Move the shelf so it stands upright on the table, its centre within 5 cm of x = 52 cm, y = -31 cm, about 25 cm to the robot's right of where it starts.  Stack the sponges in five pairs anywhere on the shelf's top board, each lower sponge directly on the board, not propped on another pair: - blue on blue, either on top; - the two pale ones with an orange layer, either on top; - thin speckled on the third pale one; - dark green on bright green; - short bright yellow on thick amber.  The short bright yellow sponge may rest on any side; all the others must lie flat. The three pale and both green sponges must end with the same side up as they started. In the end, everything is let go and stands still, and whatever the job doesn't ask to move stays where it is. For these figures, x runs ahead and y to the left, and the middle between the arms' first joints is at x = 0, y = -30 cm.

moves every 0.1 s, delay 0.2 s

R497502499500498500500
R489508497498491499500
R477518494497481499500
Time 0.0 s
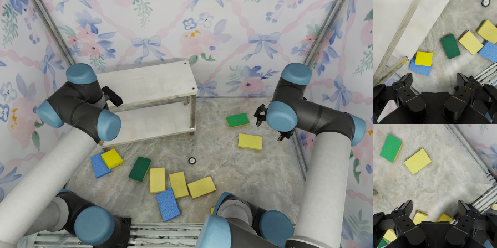C555 R574682368501600498571498430085 L419683372496600497574501432085

R466528489495471498500
R457536483493463497500
R450542475491455496500
R446547467490449495500
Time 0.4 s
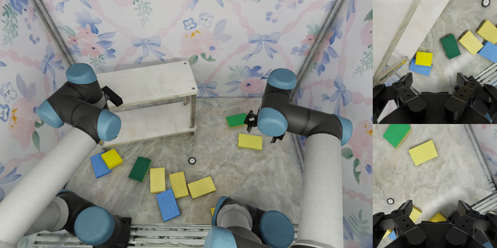C555 R566688366504600495587494450085 L419683372496600497574501432085

R446551459489444495500
R450552451489441494500
R456552445488439494500
R463550440488439493500
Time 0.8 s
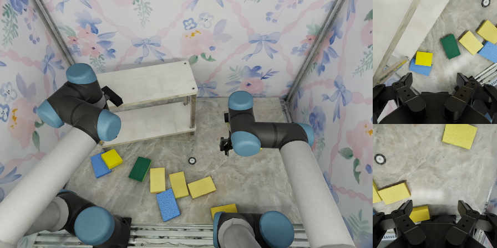C555 R546705354516598489598486514085 L419683372496600497574501432085

R472548438487440492500
R482544438488442491500
R491540442488446491500
R498535447489450491500
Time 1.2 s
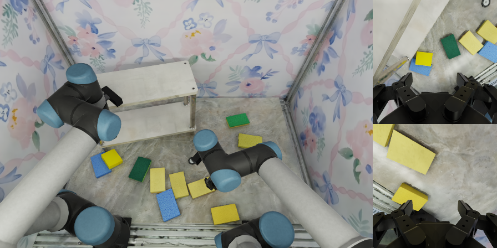C555 R533722333532594493558487580085 L419683372496600497574501432085

R504530455490457491500
R507524463493464492500
R508518474495474494500
R506511484497484496500
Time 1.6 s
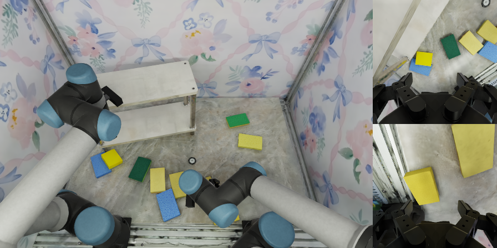C555 R531734315543590504500496600085 L419683372496600497574501432085

R504505493498493498500
R502502497
R502502498
R502502498
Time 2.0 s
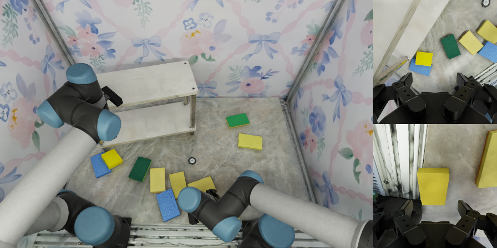C555 R533738310545589510481499598085 L419683372496600497574501432085

R502502498
R502501498
hold
hold
hold
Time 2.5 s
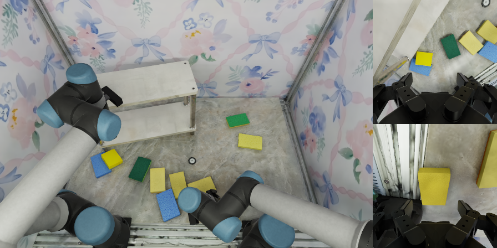C555 R533738309546588509480500598085 L419683372496600497574501432085

hold
R501505500
R502511500
R502514500500501499500
R502514500
R503514500
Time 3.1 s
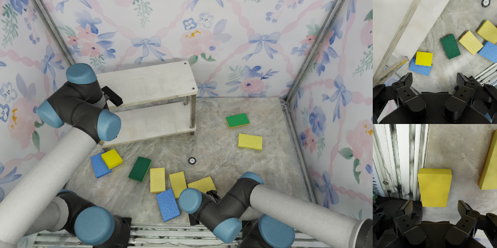C555 R533740309546588509480500598085 L419683372496600497574501432085

R503514500
R503513501
R502512501
R502509501
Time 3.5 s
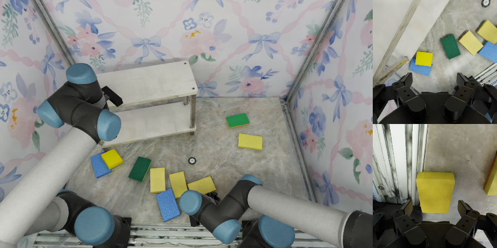C555 R534745309546588509481500598085 L419683372496600497574501432085

R502508500
R502508500
R502507500
R502506501
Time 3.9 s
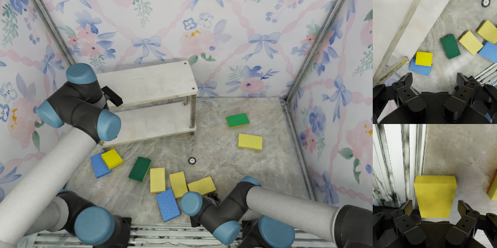C555 R535749309546588509481500598085 L419683372496600497574501432085

R502505501
R501504501500501500460
R500502501500501500460
R500501501500501500460
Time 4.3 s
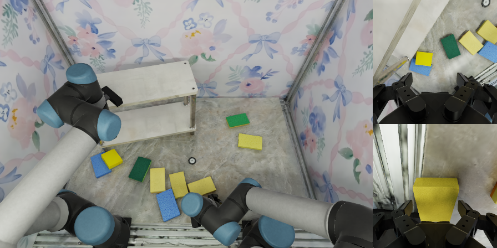C555 R535751309546588509481500598085 L419683372496600497574501432085

R500500500500500500472
R500500500500500500487
R500500500500500500489
R500500501500500500489
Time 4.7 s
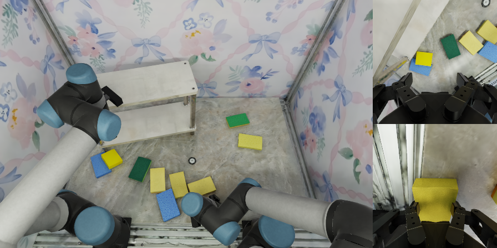C555 R535751309546588509482500598053 L419683372496600497574501432085

R500500500500500500489
R500494500
R500488500
R499483501
R499484501
R499489501
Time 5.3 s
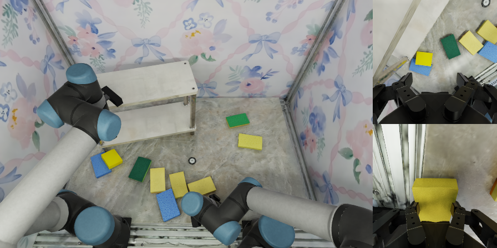C555 R536749309547588508482500598053 L419683372496600497574501432085

R499495501
hold
hold
hold
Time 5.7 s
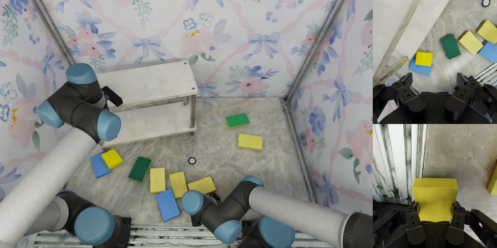C555 R536746309547588508482500598053 L419683372496600497574501432085

R498498502500501501490
R494496504501504502490
R488492509502509503490
R481487514503514504490
R476482520503519505490
R472477524504524506490
R468473529505528507490
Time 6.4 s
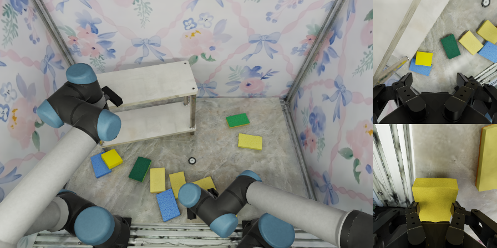C555 R531742313544590505494497600053 L419683372496600497574501432085

R466469534505531508490
R465465539505534508490
R466461543504537508490
R466457546504539508490
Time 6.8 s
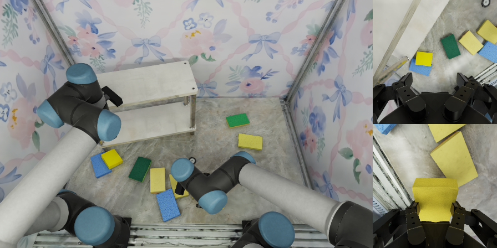C555 R519732324536593497530492595053 L419683372496600497574501432085

R468454549504540508490
R471451551503542507490
R475448553502543507490
R478447553501543507490
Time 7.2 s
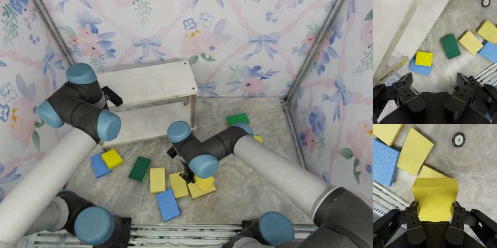C555 R507716342522597487572493568053 L419683372496600497574501432085

R482446553501542507490
R486446552500541506490
R490446551498540506490
R493447548497539505490
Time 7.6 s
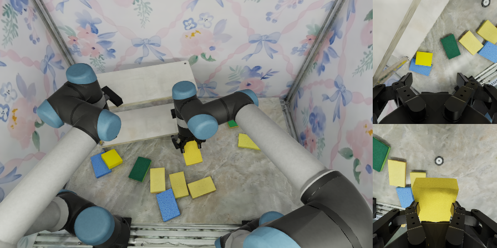C555 R500696361505598482598499521053 L419683372496600497574501432085

R496450545497537505490
R499453541497534505490
R501457537497530505490
R502462532496526504490
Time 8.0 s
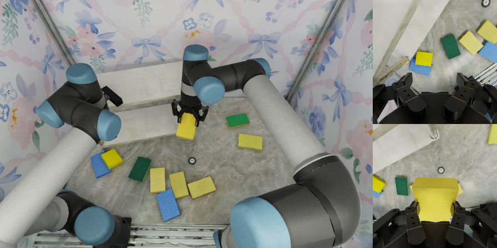C555 R497676378489598481596506473053 L419683372496600497574501432085

R502468526496522503490
R502474521497518503490
R502481515498514502490
R502489509499509502490
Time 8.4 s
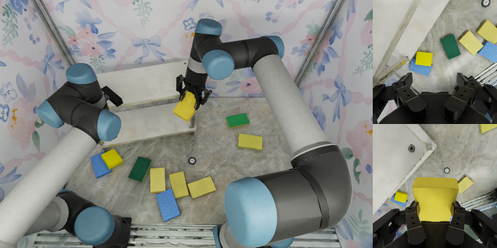C555 R498662390478596483582509443053 L419683372496600497574501432085

R501496504499504501490
hold
hold
hold
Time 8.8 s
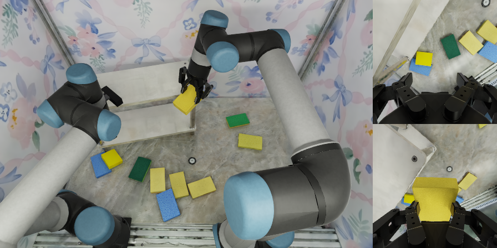C555 R499658393474595484575509435053 L419683372496600497574501432085

hold
R498499506499502500490
R492496522498508501490
R485493544497515503490
R479492564496522504490
R477493577494526505490
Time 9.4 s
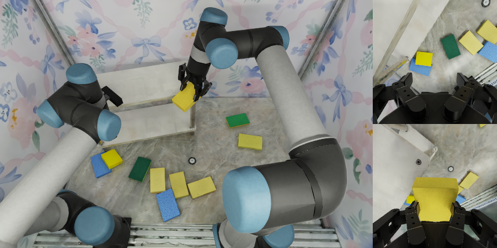C555 R497657397473595484571509431053 L419683372496600497574501432085

R476497582492529505490
R477501580492528506490
R480503571492525506490
R485505556493520505490
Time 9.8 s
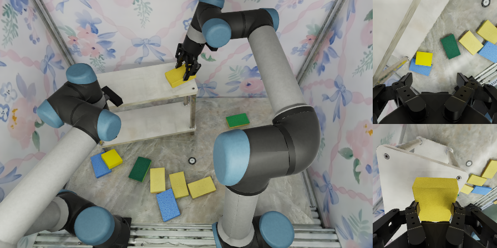C555 R489655425462592488545507411053 L419683372496600497574501432085

R491505536495513503490
R496504516498506501490
R500502505
hold
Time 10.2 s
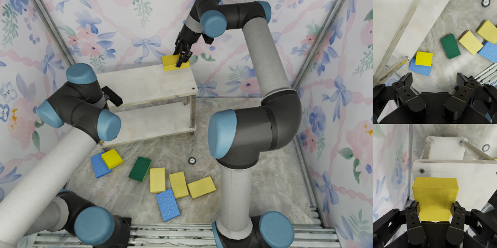C555 R484656443455589491523501403053 L419683372496600497574501432085

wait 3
R500506500
R500511500
R500510500
R500507500
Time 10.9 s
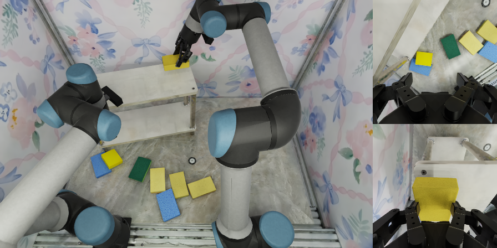C555 R484658444454589491522501402053 L419683372496600497574501432085

R500506499
R500507499
R500505499
R500502499500499501519
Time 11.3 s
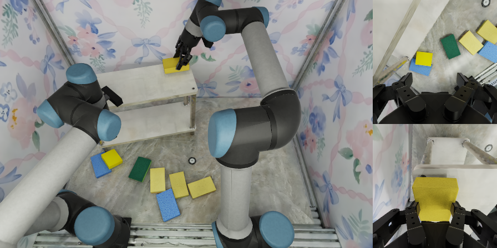C555 R484662444454589490522501402053 L419683372496600497574501432085

R500500498500499501519
R500499498500500500519
R500499499500500500510
hold
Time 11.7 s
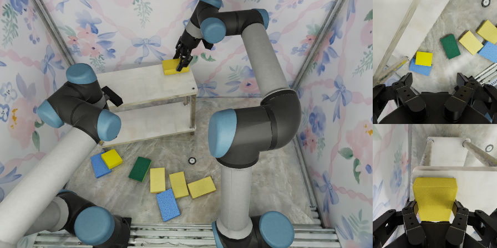C555 R484663444454588490523501403066 L419683372496600497574501432085

R500498499
R500494499500500499514
R500489500500500499514
R500485500500500500513
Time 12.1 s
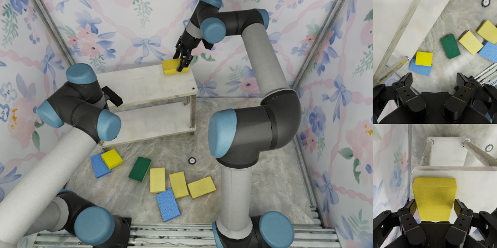C555 R484663444454588490523501403071 L419683372496600497574501432085

R500486500
R500487500
R499487501
R499493501
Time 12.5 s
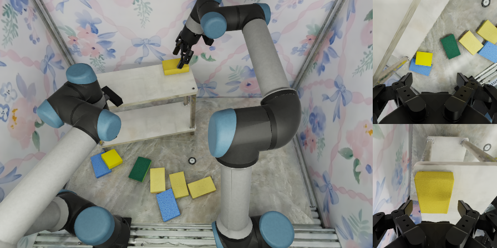C555 R484658444454588490523501403084 L419683372496600497574501432085

R500498501
hold
hold
hold
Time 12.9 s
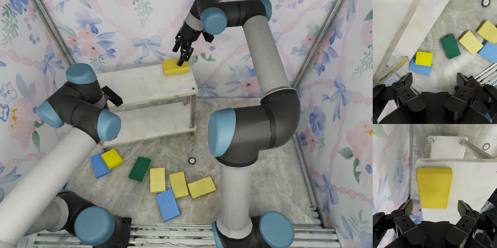C555 R484655444454588490523501403084 L419683372496600497574501432085

R521499503502500497500
R577495505507499490500
R647488500511498480500
R617489497508498484500
R635485481507498480500
R648483463504497477500
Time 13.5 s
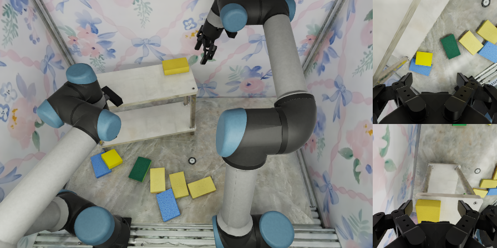C555 R516653444468595497525505403084 L419683372496600497574501432085

R629484466503497480500
R599485463500497484500
R565490470499498489500
R554492474500499491500
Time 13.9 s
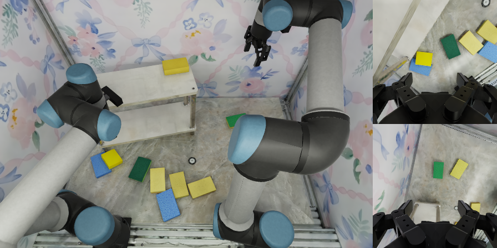C555 R561648434492600501529503404084 L419683372496600497574501432085

R513497493
hold
hold
hold
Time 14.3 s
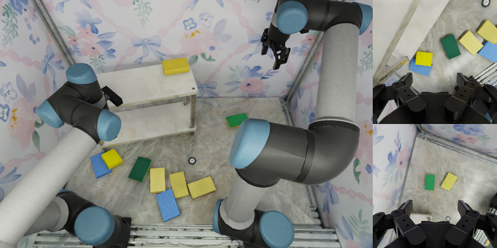C555 R576646427500600500530500405084 L419683372496600497574501432085

hold
L501502499499503501500
L504507496497511502500
L509513491494521504500
L512518487491531505500
L513521484489537507500
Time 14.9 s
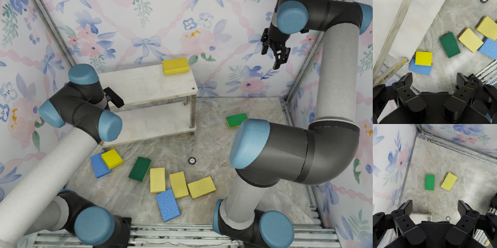C555 R576646427500600500530500405084 L420685371495600495568500427085

L512522483488540507500
L511521483487540507500
L509518485488536506500
L507514488489529505500
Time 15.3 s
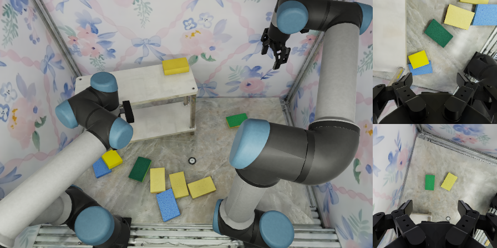C555 R576646427500600500531500405084 L424692365482598487529493404085

L504509492493519503500
L502504496497509501500
hold
hold
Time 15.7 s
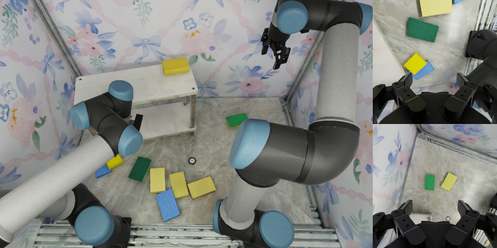C555 R576646427500600500531500405084 L426696361472594483497481402085

hold
hold
L499504503500502500500
L497515508501508501500
L493531515502516502500
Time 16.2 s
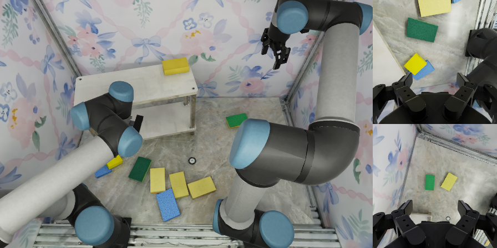C555 R576646427500600500531500405084 L426697361472594484495482402085

L488545519503523504500
L483553522503529505500
L479557521503532507500
L476556519502534508500
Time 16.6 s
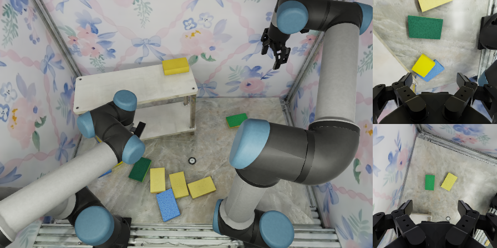C555 R576646427500600500531500405084 L423709366466594493475484404085

L474551515501532510500
L473543510501530511500
L474535506500526510500
L479525503500520508500
